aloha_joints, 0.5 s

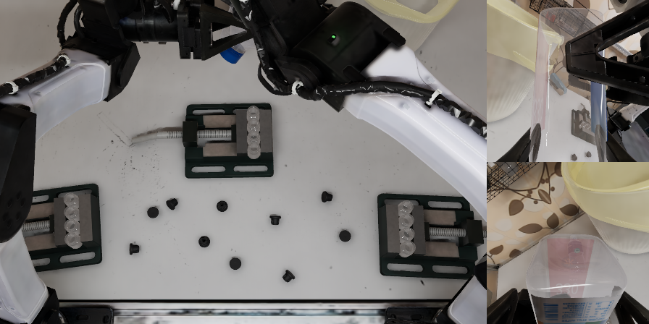R joints 45 102 101 -43 35 63, 399 -38 296, 82 2 -57, -30 -83 -46, 93. L joints -19 111 69 41 71 -30, 385 1 250, -1 -100 -1, -85 0 52, 52. Camera -34 3 878, 33 1 -94, 0 -100 -1
[-0.333, 1.944, 1.198, 0.721, 1.241, -0.522, 0.55, 0.794, 1.776, 1.760, -0.757, 0.611, 1.098, 0.99]

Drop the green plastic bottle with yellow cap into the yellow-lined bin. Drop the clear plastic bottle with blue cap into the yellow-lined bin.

[-0.333, 1.944, 1.198, 0.721, 1.241, -0.522, 0.12, 0.759, 1.808, 1.766, -0.646, 0.636, 1.064, 1.00]
